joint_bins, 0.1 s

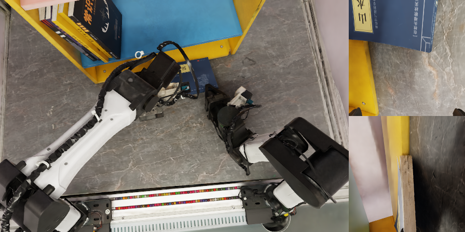R joints 32 109 21 67 18 99, 358 -139 45, 92 21 -35, -35 -4 -94, 7. L joints -43 110 91 -59 -14 42, 332 55 117, 30 4 -95, -95 -11 -30, 86. Camera 142 -7 756, 18 -1 -98, -9 -100 0

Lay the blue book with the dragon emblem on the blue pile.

128 126 128 126 128 128 0 128 128 128 128 128 128 237
